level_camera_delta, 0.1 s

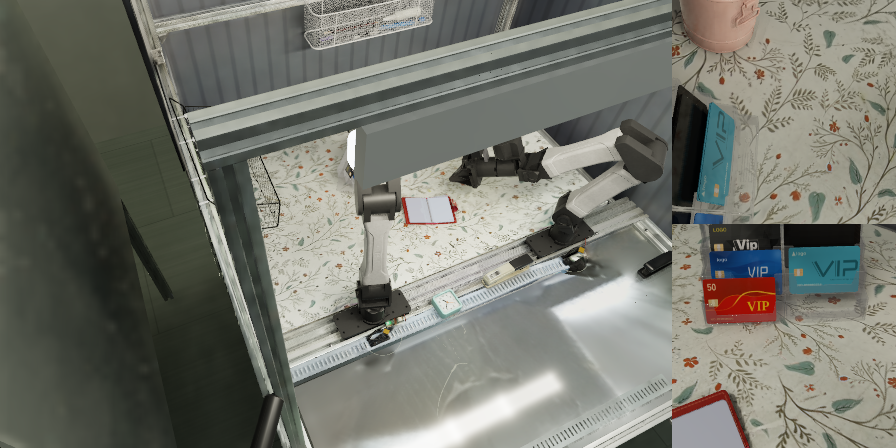R 352 1082 974, -82 44 37, 42 0 91, 0. L 115 1003 1015, 35 73 58, 93 -21 -30, 30. Camera 1173, 0 80 60, 100 0 0

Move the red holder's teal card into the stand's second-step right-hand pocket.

R500500500 L500500499500501499501
